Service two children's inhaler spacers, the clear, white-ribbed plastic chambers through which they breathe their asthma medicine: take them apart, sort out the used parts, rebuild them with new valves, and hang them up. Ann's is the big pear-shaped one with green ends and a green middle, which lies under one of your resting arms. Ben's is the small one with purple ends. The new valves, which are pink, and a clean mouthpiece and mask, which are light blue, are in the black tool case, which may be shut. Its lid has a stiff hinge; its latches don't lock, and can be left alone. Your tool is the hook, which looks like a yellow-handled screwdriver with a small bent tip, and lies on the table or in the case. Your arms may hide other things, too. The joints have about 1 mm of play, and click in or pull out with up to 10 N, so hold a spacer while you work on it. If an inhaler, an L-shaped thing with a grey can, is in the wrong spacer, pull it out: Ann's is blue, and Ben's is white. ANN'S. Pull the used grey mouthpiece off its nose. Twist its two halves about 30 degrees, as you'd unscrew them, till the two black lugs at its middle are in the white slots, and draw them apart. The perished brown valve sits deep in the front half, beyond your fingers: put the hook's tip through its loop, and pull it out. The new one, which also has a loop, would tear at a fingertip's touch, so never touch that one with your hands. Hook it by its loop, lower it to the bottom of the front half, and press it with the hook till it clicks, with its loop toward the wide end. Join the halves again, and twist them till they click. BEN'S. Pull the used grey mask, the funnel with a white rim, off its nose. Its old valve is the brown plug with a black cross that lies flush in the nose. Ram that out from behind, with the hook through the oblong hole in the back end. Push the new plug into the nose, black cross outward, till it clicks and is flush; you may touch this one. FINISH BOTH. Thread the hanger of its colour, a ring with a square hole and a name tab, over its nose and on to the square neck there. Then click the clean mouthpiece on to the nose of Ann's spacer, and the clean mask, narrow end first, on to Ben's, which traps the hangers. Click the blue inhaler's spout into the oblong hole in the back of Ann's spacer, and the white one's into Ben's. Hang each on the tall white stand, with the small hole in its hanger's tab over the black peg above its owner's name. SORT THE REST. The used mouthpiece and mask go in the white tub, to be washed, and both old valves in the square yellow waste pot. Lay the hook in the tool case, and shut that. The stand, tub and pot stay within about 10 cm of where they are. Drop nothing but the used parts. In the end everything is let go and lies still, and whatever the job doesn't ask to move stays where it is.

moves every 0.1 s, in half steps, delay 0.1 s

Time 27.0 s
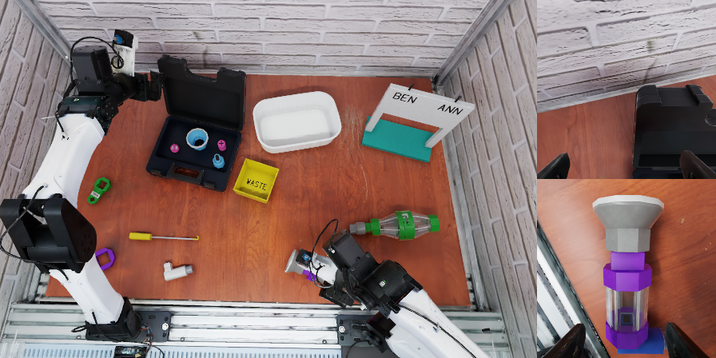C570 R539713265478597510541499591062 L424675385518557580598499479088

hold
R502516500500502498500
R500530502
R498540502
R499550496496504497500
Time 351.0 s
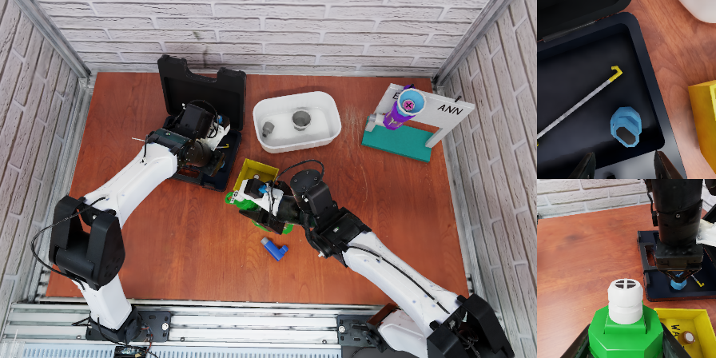C570 R486684305416546528531499595044 L465712341518594529586499449047

hold
L502502500500494500493
L502504502500486500493
L503512507500488500500
L503520509500492500500
L502532511
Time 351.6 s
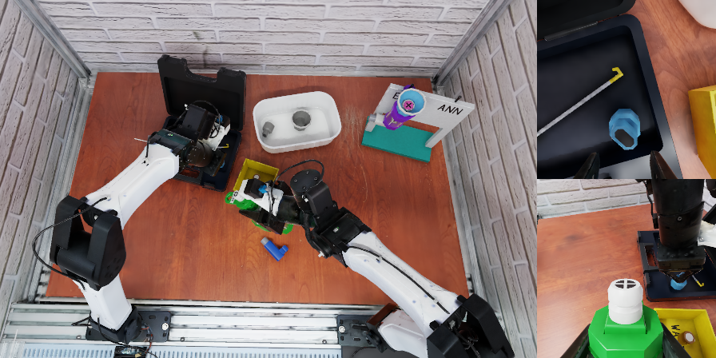C570 R486684305416546528531499595044 L466713342517594530588499453040

L504534513
L504532513
L504520511
L503514509
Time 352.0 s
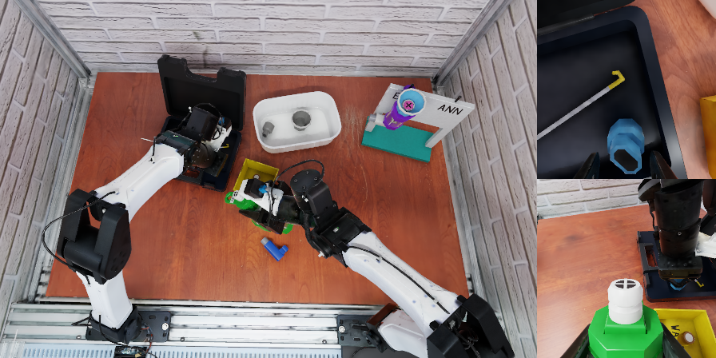C570 R486684305416546528531499595044 L466718343516594530589499454040

L503514509
L503518509
L503522507
L503522507
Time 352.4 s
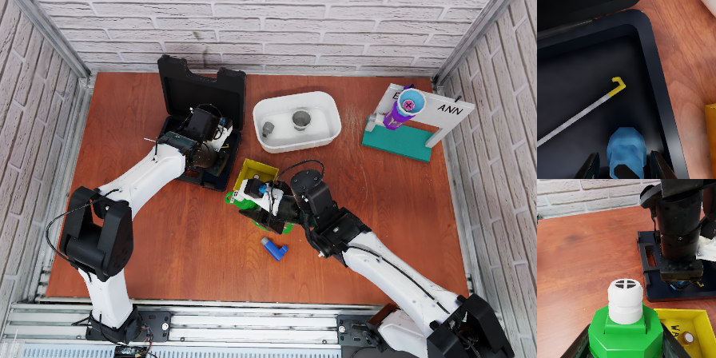C570 R486684305416546528531499595044 L467720344516594530589499454040

L503516507
L501510504
L501504504
hold
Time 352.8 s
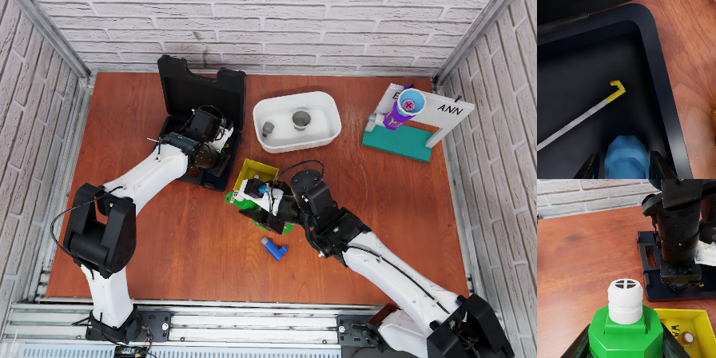C570 R486684305416546528531499595044 L467722344516594530589499454040

hold
hold
L500502502500500500460
L500500502500500500460
L500500500500500500471
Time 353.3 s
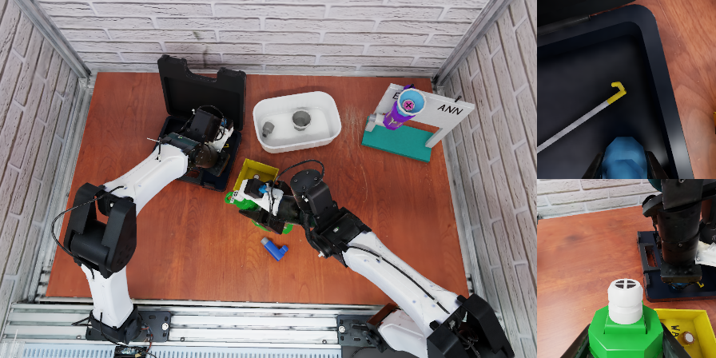C570 R486684305416546528531499595044 L467722345516594531589500454030

L500500500500500500471
L500500500500500500470
L499470494496500499490
L496442487494500501490
L499402486494502497490
L502368486499504492490
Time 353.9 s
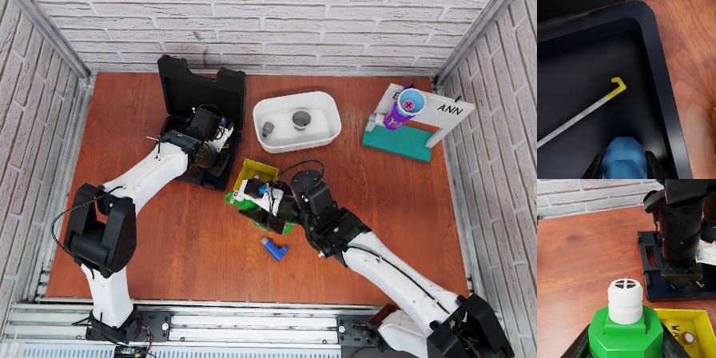C570 R486684305416546528531499595044 L466719344515595528589499454030

L504342464502510476490
L506324442503518460490
L505362448502516466490
L503376438498520463490
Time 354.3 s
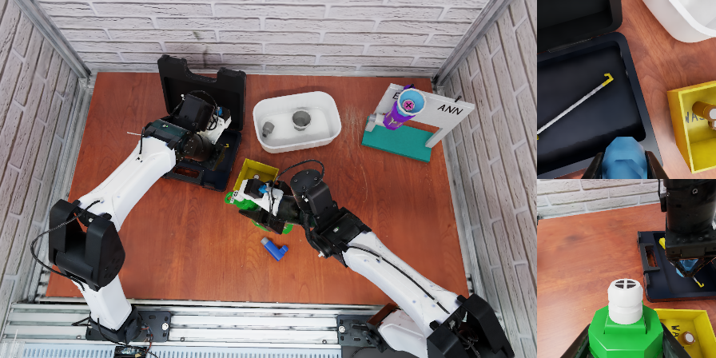C570 R486684305416546528531499595044 L468697340528591529586490451030

L506392422493526460490
L513384405490530452490
L514366397495532446490
L525374395497532447490
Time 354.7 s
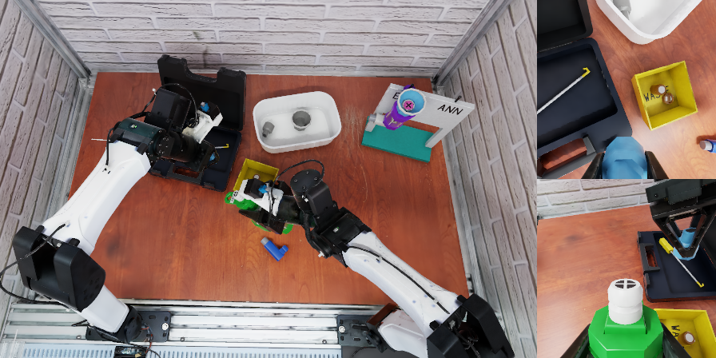C570 R486684305416546528531499595044 L468686332544587523580475445030

L533390394496530453490
L541412398496528457490
L544420402495526460490
L544430412498522465490
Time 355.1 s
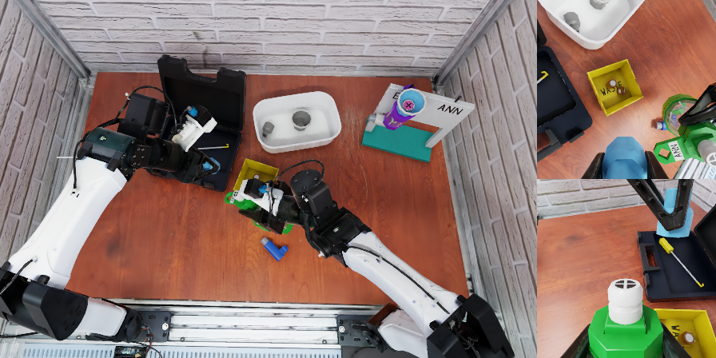C570 R486684305416546528531499595044 L471672320563576516567459438030

L540436424499518469490
L534444435501514474490
L525450452502512478490
L523462463504508480490
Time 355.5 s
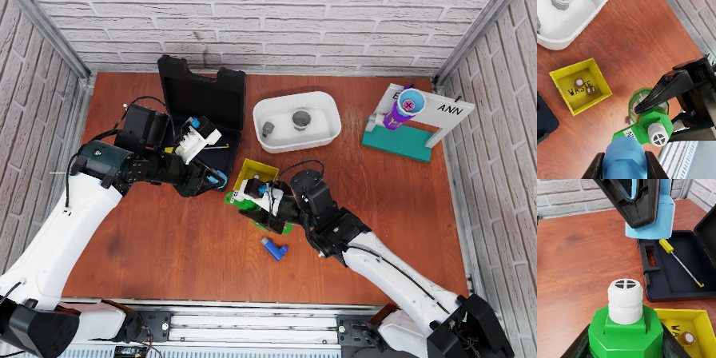C570 R486684305416546528531499595044 L475666310571570510557451435030

L521472471505508485490
L521478473504506487490
L520478479506506487490
L518478479506504487490
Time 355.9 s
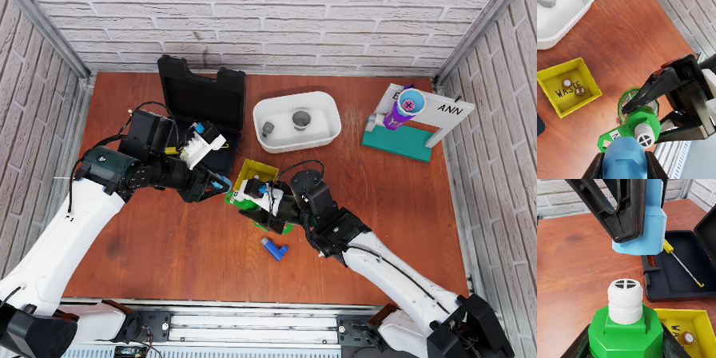C570 R486684305416546528531499595044 L478667307573568507555448434030

L518476481506504487490
L515472482506504487490
L513470486508504487490
L506468487508504487490
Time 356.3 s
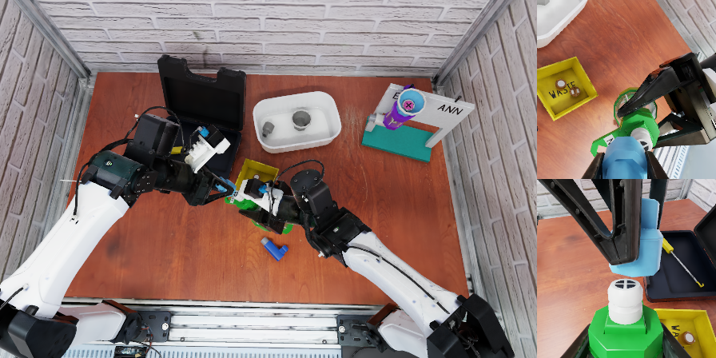C570 R486684305416546528531499595044 L480668307574567507554447434030

L505468485508504489490
L505466485508504489490
L505468485506504489490
L504472487506504491490
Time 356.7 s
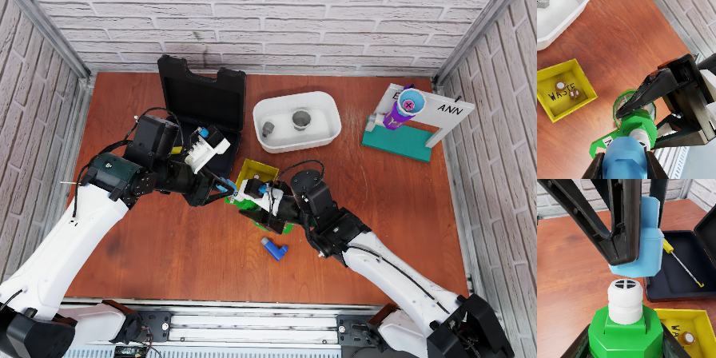C570 R486684305416546528531499595044 L480667306575565508553448433030

L503484492503504494490
L503496496
hold
hold
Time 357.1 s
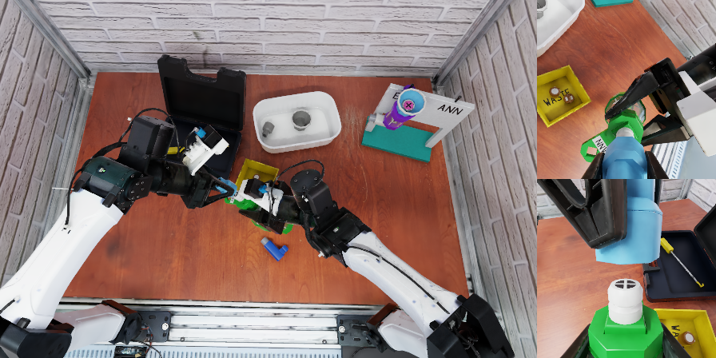C570 R486684305416546528531499595044 L481664305577563508550447432030

hold
hold
hold
hold
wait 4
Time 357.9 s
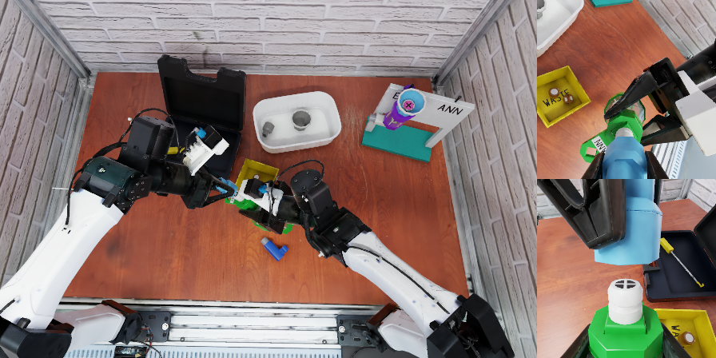C570 R486684305416546528531499595044 L481664305577563508550447431030

L502508500
L506514499495500503490
L508518499
L508520501495498503490
L504516503495498503490
L499514506
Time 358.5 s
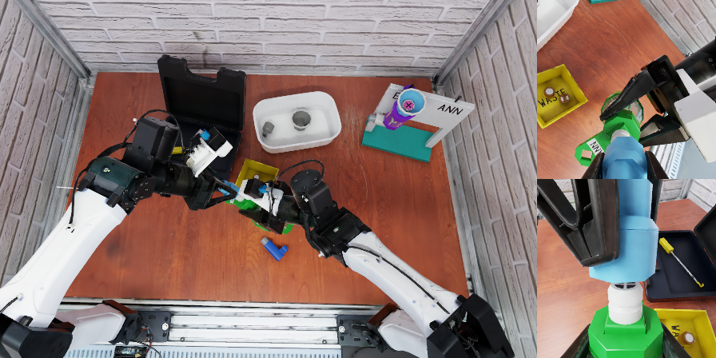C570 R486684305416546528531499595044 L482665303577563506549447431030

L499512506
L499510506
L497508506
L497508506
L497508506
L499508504
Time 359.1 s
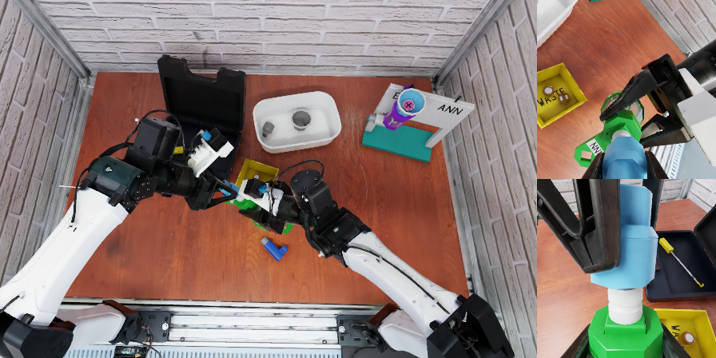C570 R486684305416546528531499595044 L482666304577564505549446431030

L499506504
L499504504
hold
hold
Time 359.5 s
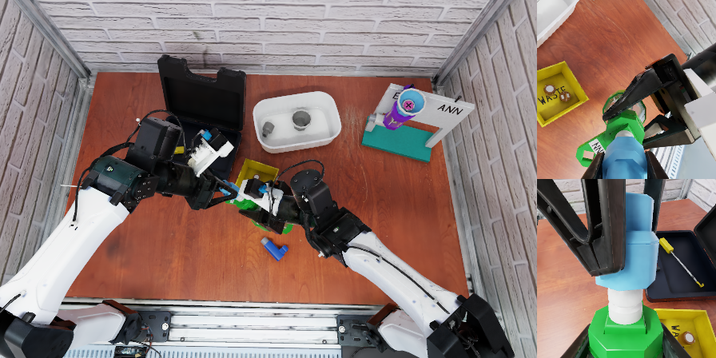C570 R486684305416546528531499595044 L482667304576564506550446432031

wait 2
L500502500502498500490
L502504498
L502504498
L504498499
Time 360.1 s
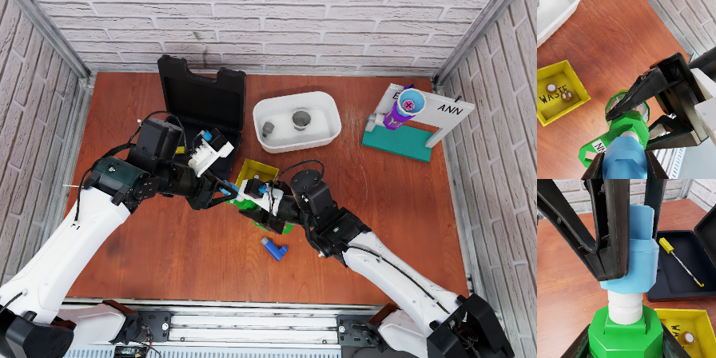C570 R486685305416546528531499595044 L482668305576565507552446433031

L507500497
R498496498 L509502496
R498496498 L512508492
R498492502 L514510492
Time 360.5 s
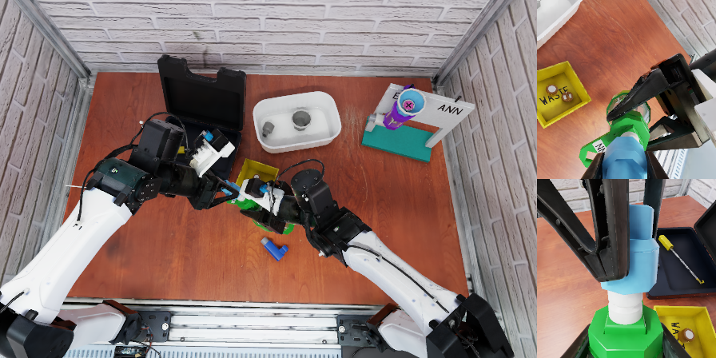C570 R487686305417548528532500595044 L483669305576565507552447433031

R496488501 L516510491
R491482503505500505490 L516508489
R489478502507498507490 L517508487
R487476502509496508490 L517510485
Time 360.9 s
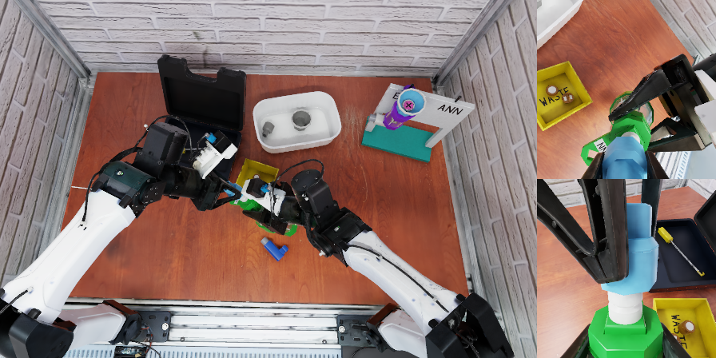C570 R489688305418550529534501594044 L484671305576565509553447433031

R487474502509496508490 L519512483
R487472502508496510490 L517510483
R486472499508496510490 L517510483
R486472499508496510490 L515510482498506500490
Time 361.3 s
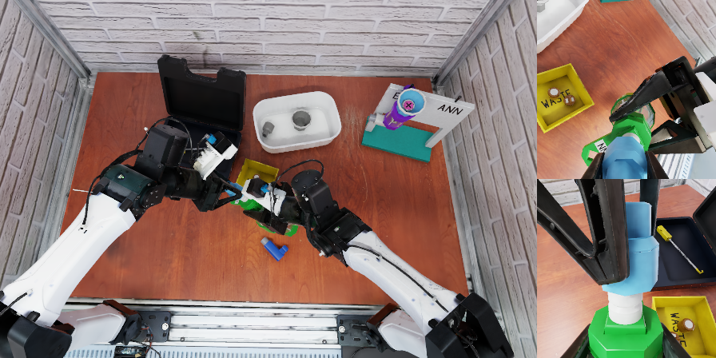C570 R489688305419551529534501594044 L484671306576564511553448433031

R486472499508494510490 L516510480498506500490
R486472499508494510490 L514510480496506499490
R488474500509494508490 L514510480496506499490
R488474500507496507490 L516512480496508499490
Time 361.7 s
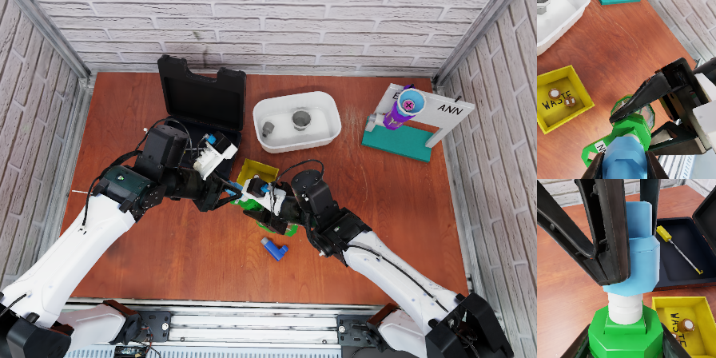C570 R489688305419550529535501594044 L484671306576564512554448433031

R488474500507494507490 L516512480496508499490
R488474500507494507490 L516512480496508501490
R488474500507494507490 L516512480496508501490
R488474500507496507490 L516512480496508499490
R488474500507496507490 L514512480496508499490
R488476500507496507490 L516512480496508501490
R488476500507496507490 L516512480496508501490
R488476500507496507490 L514512480496508501490
R488476500507496507490 L514512480496508501490
R488476500507496507490 L506502481494508501490
R488476500507496507490 L497492481494508501490
R488476500507496507490 L491480484496508501490
R490480498505496507490 L484472487496508501490
R494488497 L491484484496508501490
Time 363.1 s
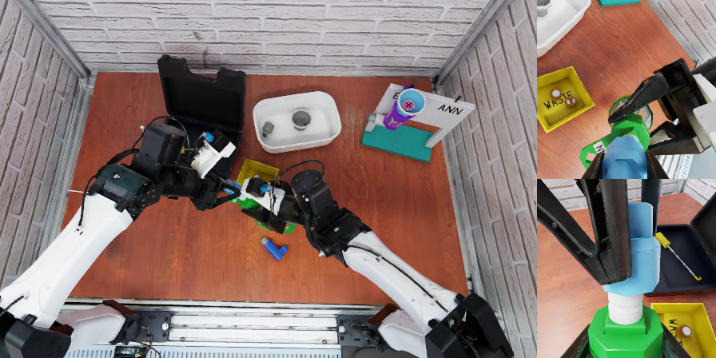C570 R487685306416546530533498594044 L483668306576564511553448433031

R501498496 L499496484496506501490
R507508497495502495490 L503508484498506502490
R507508497495502495490 L504510487498506502490
R507508497495502495490 L504512489498506502490
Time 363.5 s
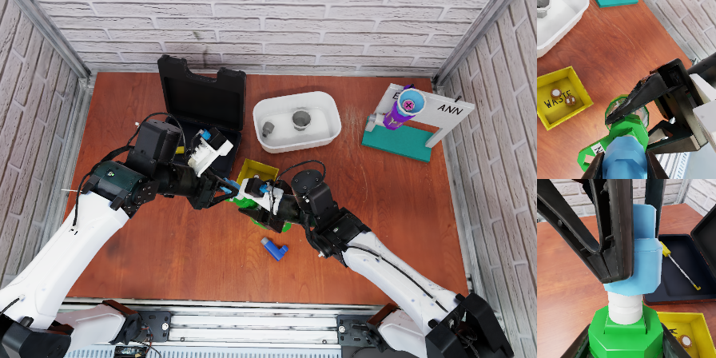C570 R486684306415544529532498595044 L483667306576564511553448433031

R507508497495502495490 L504514489498506502490
R506508499 L504514489498506502490
R506508499 L506514489498506502490
R506506499 L506512489
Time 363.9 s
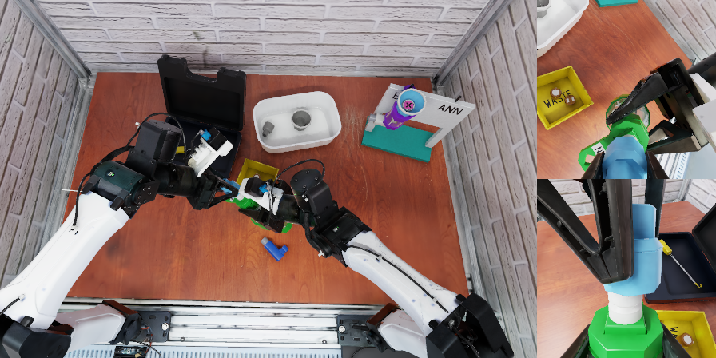C570 R486684305416545529532499595044 L483667305576564511553448433031

R506506501 L506512489
R506506501 L504512489
R504506501 L504512491
R504504503 L504510491
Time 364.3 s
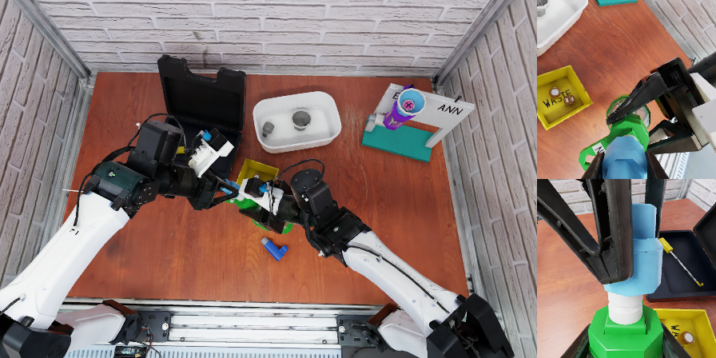C570 R486684305416546528532500595044 L483668305576564510552448432031

R504502503 L503508492
R503502505 L503508492
R503500505 L501506492
R501500504 L501506494
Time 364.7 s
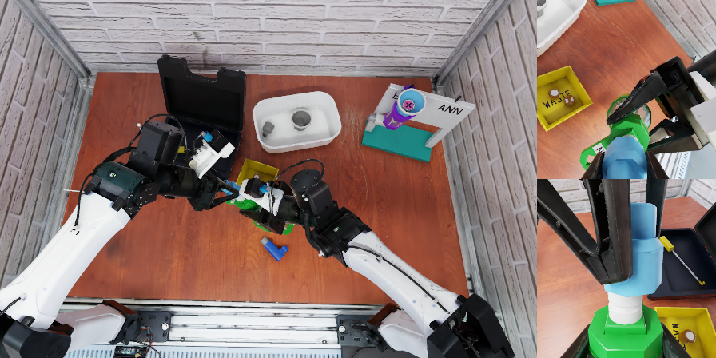C570 R487685305416547528532500595044 L483668305576564510552449431031

R501500504 L501506494
R501498504 L501506494
R501498506 L501504494
R501498506 L501504494
R501498506 L501504496
R501498506 L501504496
R501498506 L501504496
R501498506 L501502496
R499496504
R499496504
R501496504
R499496504
R499498504 L501502496
R499496504 L501502496
R499496504 L499498496
R499496504 L497494493
R499496504 L497494491
R499496504 L498494489
R499496504 L500496490
R499496504 L502498488
R499496504 L502498488
R500496502 L502498488
R500496502 L500498488
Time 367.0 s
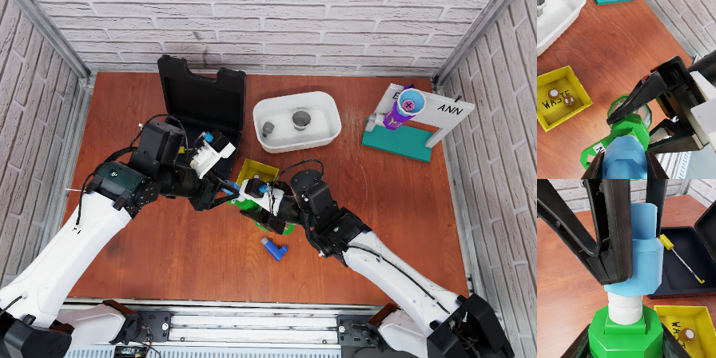C570 R487685305417548528532500595044 L483668305576564510552449431031

L500498488
L500498488
R500496502 L500498488
L500498488
L500498488
L500498488
R498496502 L500498488
L500498488
R498496502 L500498488
L500498488
L495492493
R500496502 L491486496496500499490
L486482499
L481476505494502497490
L486484501
R503506496 L490492498
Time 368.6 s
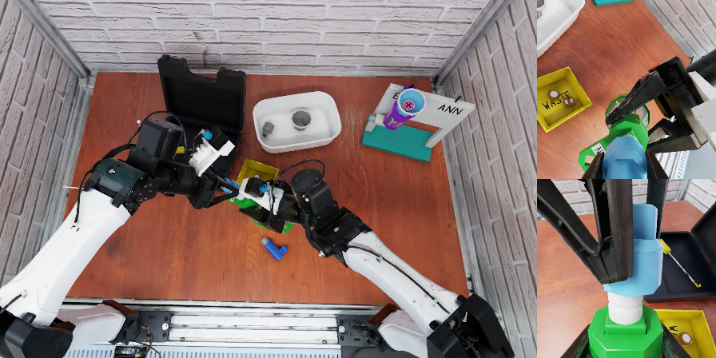C570 R486684306416545529532498595044 L483667306577563508550448431031

R503510494 L493498495
R503510494 L497502493
R503510494 L497502495
R503508496 L495500495
R502506498 L494498497
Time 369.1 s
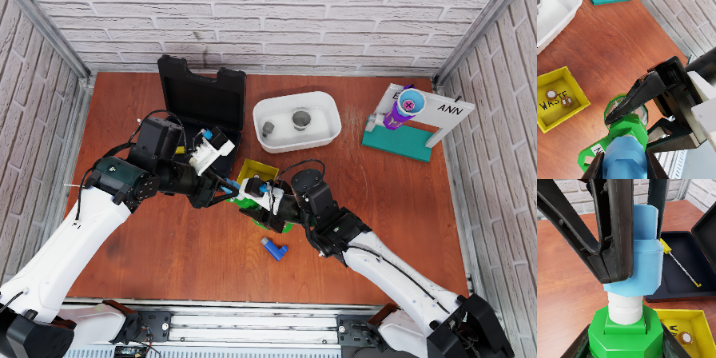C570 R487684305416546529532499595044 L483667305577563507549447431031

R502506498 L494498497
R502504498 L494496497
R500504498 L494496497
R500504498 L494496497
R500504498 L494496497
L494496497
L494496497
L496496497
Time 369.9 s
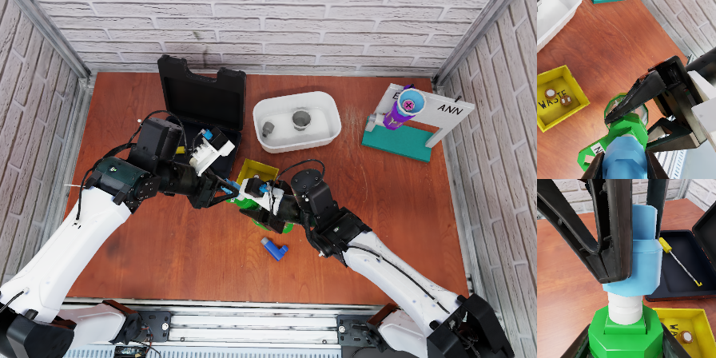C570 R487684305416546529532499595044 L483668305577563506550446432031

L496494501
L495492505
L495494505
R502504500 L495494505
R502504500 L495494505
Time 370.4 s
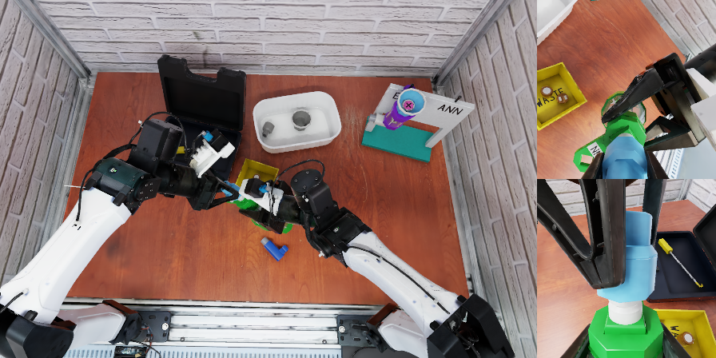C570 R486684305416546529532499595044 L483668304578563505549445432031

R502506500 L497496506
R502506500 L499498506
R502506500 L499498506
R502506500 L499498506
R502506498 L502504502504498503490
R502506498 L504508501506496503490
R502506498 L504512501504496503490
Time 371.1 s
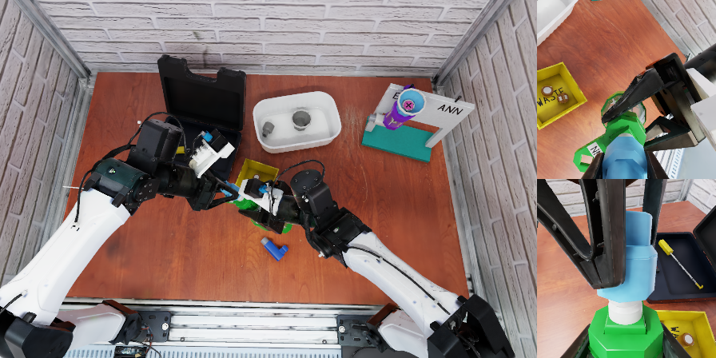C570 R486684305416545528531499595044 L483667304577563506550446432031

R502506500 L506514503
R502506500 L508516503
L510518502
L510520500
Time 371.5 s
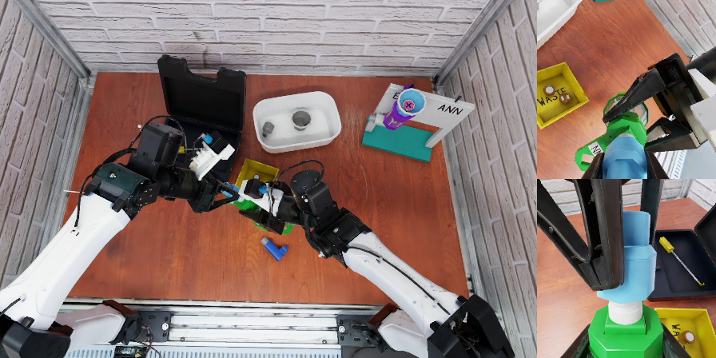C570 R487685304416547528532499595044 L483668304577564508551447432031

L513522498
L510518500
L510518500
L513522498
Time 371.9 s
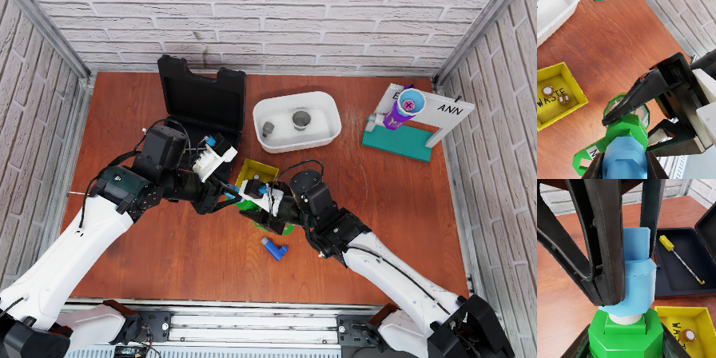C570 R487685304417547528532500595044 L484670303577564509552447432031

R498496502 L513524498
R496494501 L513522498
R496492501 L511520498
R494492499503496505490 L511518496
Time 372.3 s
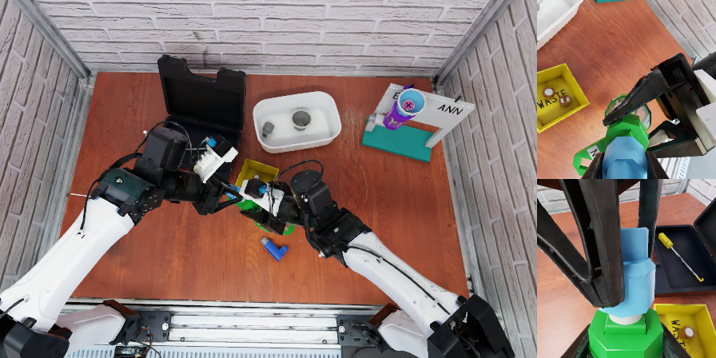C570 R487685305417548529533500594044 L485671304577563510552448432031

R494494499503496505490 L509518496
R494492499503496505490 L509518496
R492492499503496505490 L509518494
R492492499503496505490 L507516495
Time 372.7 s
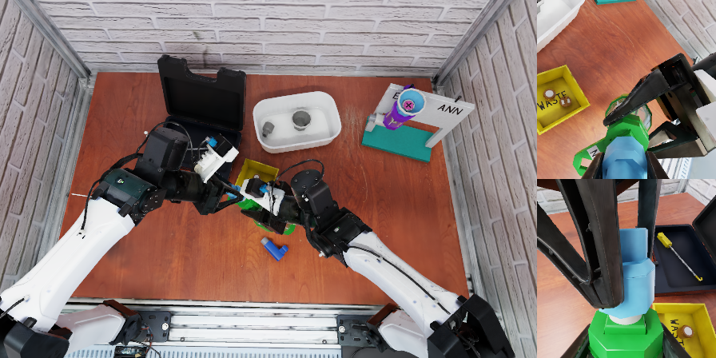C570 R488686305418548529533500594044 L485671304577563511552449432031

R494492499503496505490 L505514495
R494494499 L503512494
L498510498
L498508498
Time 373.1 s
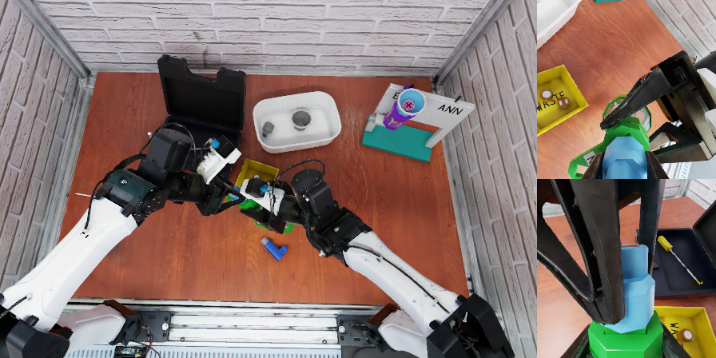C570 R487685305416547529532499595044 L486672304577564510552448432031

L498506498
R498494500 L498504498
R498494500
R498494502
R498494502
R498494502
R498494500
R498494502
R498494502
R498494500
R498494502
R498494502 L496498499
R498494502 L492492501
R498494502 L492492501500500500517
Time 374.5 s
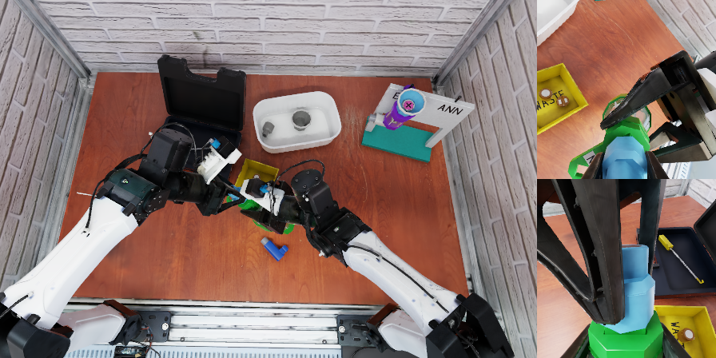C570 R487685305416547528532500595044 L486672303577564509552448432031

R500494502 L491492503500500502517
R500496502 L493494503502500502515
R507516495495502493490 L496482511508500499500
R507516495495502493490 L496482511508500499500
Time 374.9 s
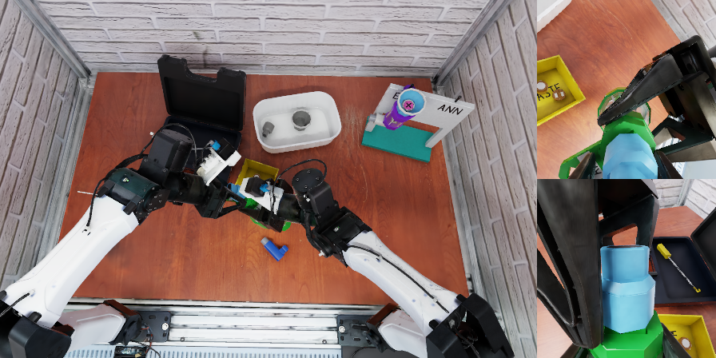C570 R486683306415543529531498595044 L486673302576565506552446434046

R507514497495502493490 L496482511509498497500
R507514497495502493490 L474464511509498497500
R507514497495502493490 L454444508509498497500
R507514497495502493490 L438428505509498497500
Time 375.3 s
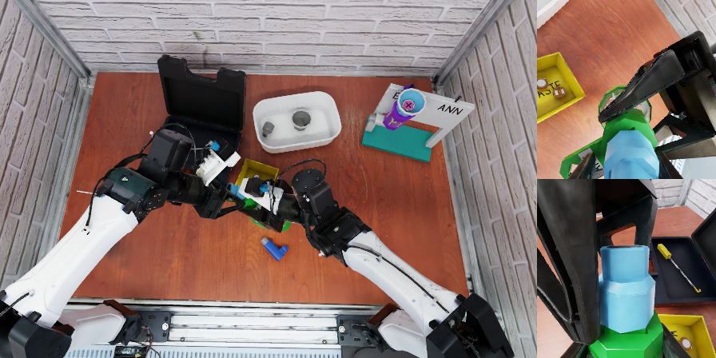C570 R486682306414543529531497595044 L484674302575566505552446434046

R528530505483518491490 L446428496517498497505
R547544512474532489490 L456436482523500496505
R562552519466544488490 L471452468527502497508
R571562523460552485490 L475468469529500499506
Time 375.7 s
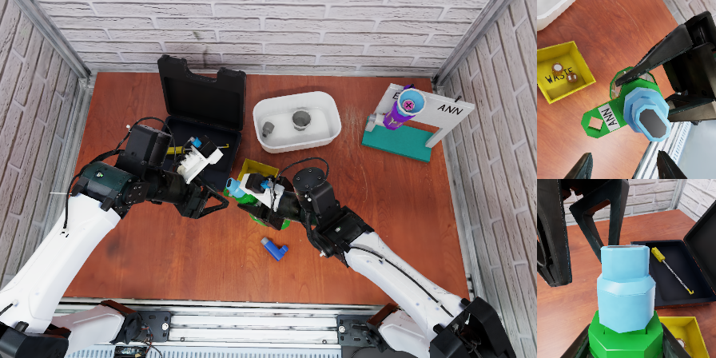C570 R487679307416542534537499593044 L476669300573568506555447435052

R579576524454556484490 L485490481532494502509
R583584525453558481490 L495502493536492502506
R585586523450558483490 L511510504540490503509
R586584521450560483490 L523510516542488502506
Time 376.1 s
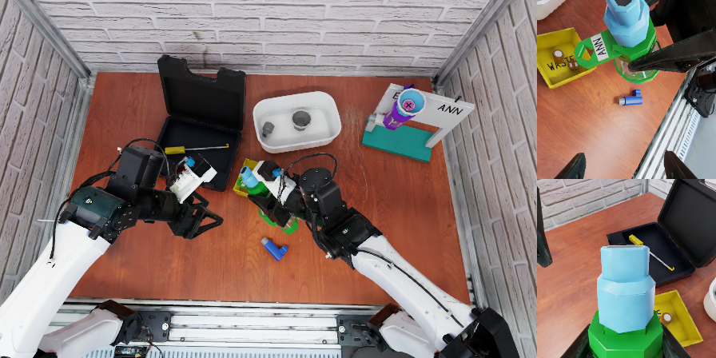C570 R494681312425548546557510582044 L473673293569571510557454432064

R586578520452560483490 L533512522543484500510
R584572519454560484490 L540514527545482498507
R584562521456560484490 L544514528545482496510
R583556523458560486490 L549510531546480492507
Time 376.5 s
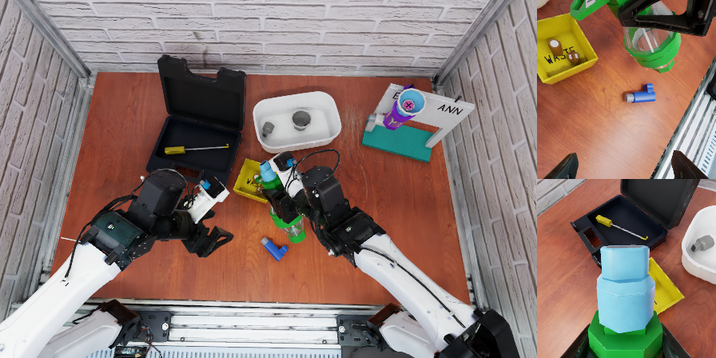C570 R505688316442561554578521560044 L478686287562576519561468428078

R583558523458558486490 L553510532545480490510
R584570519454558484490 L556508530545478490507
R568572508460544485490 L546484539539480485500
R566574504458544484490 L547486535535480484500
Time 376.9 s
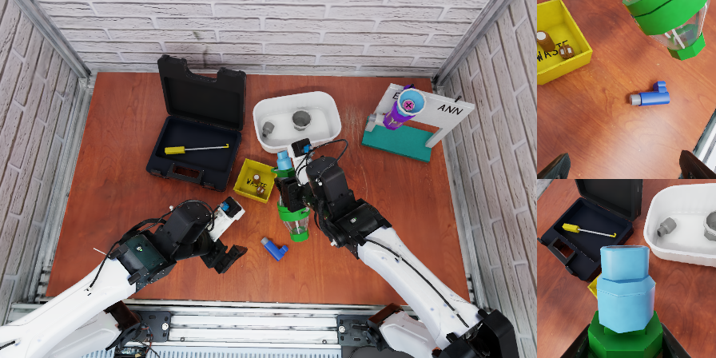C570 R512688321454567558588526540044 L483696284558577527563479426088

R571572503458546484490 L552496530535480486500
R563564501464538483490 L545494522529482485500
R567566502462542483490 L549500513527484487500
R571568499460544483490 L550498513529482483500
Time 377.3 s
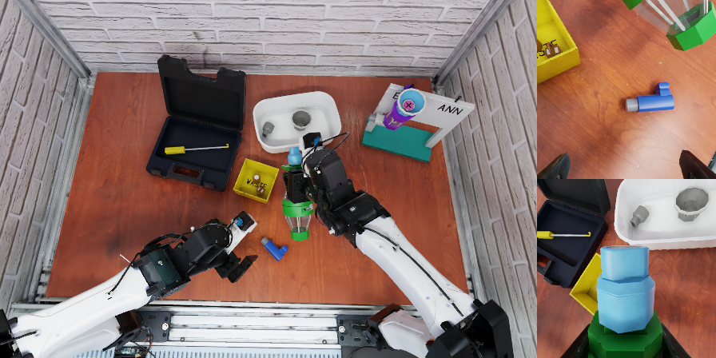C570 R518691324465574557594528520044 L488704282553577536566488426088

R565566498462538483490 L548490515528484483500
R572566497462542483490 L550496503526486482500
R574568493458544482490 L554492504524484480500
R568564492462538483490 L552488503522486480500
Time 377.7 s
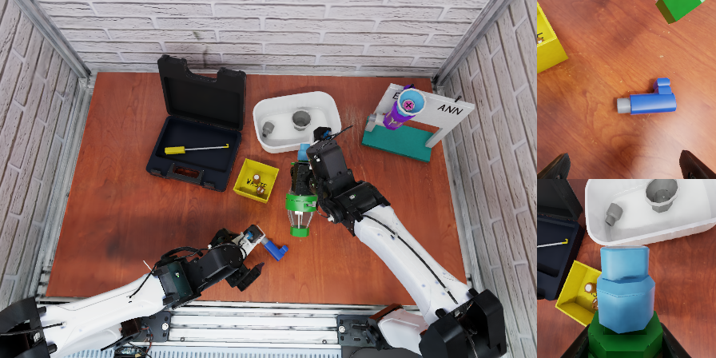C570 R524693327476580555596529501044 L493712277550576541567496426088

R571566490461540481490 L544502502518488481500
R573566487459542480490 L537512507517486483500
R570564484461538481490 L533514508515486482500
R578566486457544480490 L530492512514488480500
